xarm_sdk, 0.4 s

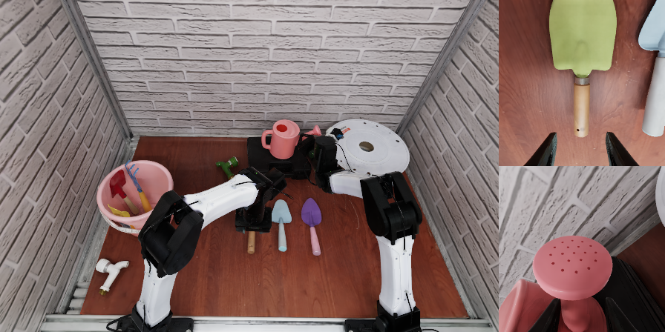R 607 -150 137, 95 15 -26, -11 -62 -78, 40. L 269 48 82, -1 1 -100, -3 -100 -1, 46. Camera -124 69 885, 63 -1 -78, 0 -100 2
right.set_servo_cartesian([607.1, -149.9, 137.0, -108.5, -35.0, -70.0])
right.set_gripper_position(380)
left.set_servo_cartesian([269.1, 47.8, 82.3, -179.7, 0.7, -1.6])
left.set_gripper_position(435)

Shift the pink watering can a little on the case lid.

right.set_servo_cartesian([540.8, -163.2, 171.7, -107.0, -35.1, -70.9])
right.set_gripper_position(384)
left.set_gripper_position(436)
